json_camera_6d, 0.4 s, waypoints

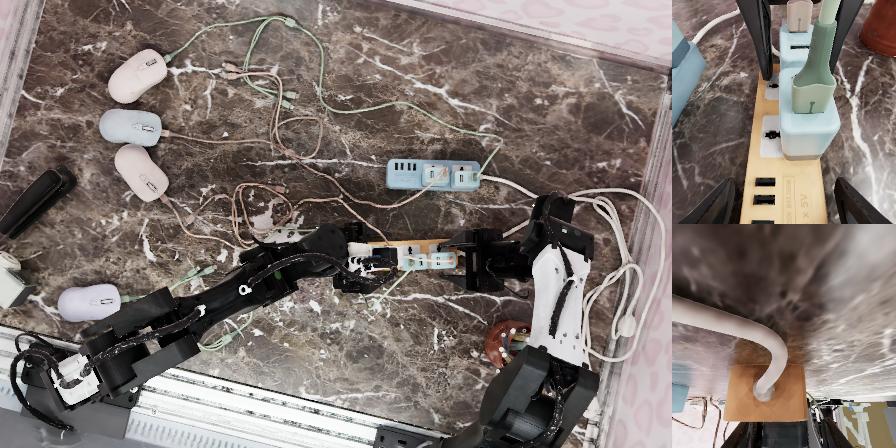R 188 62 1124, -69 5 73, 2 100 -5, 50. L 85 56 1141, 84 -1 55, 4 100 -4, 73. Camera 1169, 1 -4 -100
{"right": {"position": [0.188, 0.062, 1.124], "rotation": [0.727, 0.022, 0.686, 0.021, 0.998, -0.054], "gripper": 0.050}, "left": {"position": [0.085, 0.056, 1.141], "rotation": [0.546, -0.050, -0.836, 0.035, 0.999, -0.037], "gripper": 0.073}}

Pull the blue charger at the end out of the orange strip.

{"right": {"position": [0.190, 0.062, 1.121], "rotation": [0.731, 0.018, 0.682, 0.021, 0.999, -0.049], "gripper": 0.050}, "left": {"position": [0.084, 0.056, 1.143], "rotation": [0.554, -0.056, -0.830, 0.038, 0.998, -0.042], "gripper": 0.072}}
